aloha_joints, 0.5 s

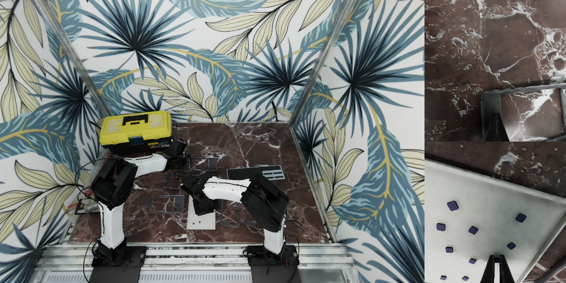R joints 56 107 66 -50 1 41, 174 -38 16, -1 -1 -100, 26 -97 0, 6. L joints -29 117 72 -10 0 -31, 433 68 19, 49 -27 -83, -5 -96 29, 0. Camera -110 -61 878, 62 -1 -78, -1 -100 0
[-0.505, 2.047, 1.253, -0.170, -0.009, -0.537, 0.00, 0.981, 1.860, 1.150, -0.869, 0.014, 0.724, 0.06]

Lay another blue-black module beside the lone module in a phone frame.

[-0.504, 2.052, 1.262, -0.194, -0.011, -0.535, 0.00, 0.943, 1.709, 1.184, -0.892, 0.019, 0.705, 0.03]
